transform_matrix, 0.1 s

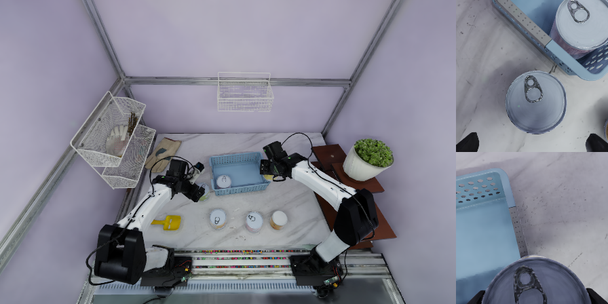R 379 -158 156, 54 -7 -84, -11 -99 1, 74. L 301 206 118, 40 -32 -86, -63 -78 0, 87. Camera -122 68 892, 63 -2 -77, -1 -100 1
right matrix: 0.835 -0.108 0.539 0.379 -0.083 -0.994 -0.071 -0.158 0.543 0.014 -0.839 0.156; gripper: 0.074
left matrix: 0.667 -0.628 0.401 0.301 -0.540 -0.778 -0.320 0.206 0.513 -0.003 -0.858 0.118; gripper: 0.087

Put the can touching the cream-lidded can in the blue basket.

right matrix: 0.795 -0.203 0.572 0.416 -0.157 -0.979 -0.129 -0.134 0.586 0.013 -0.810 0.171; gripper: 0.060
left matrix: 0.649 -0.649 0.397 0.304 -0.542 -0.761 -0.357 0.202 0.534 0.017 -0.846 0.119; gripper: 0.088
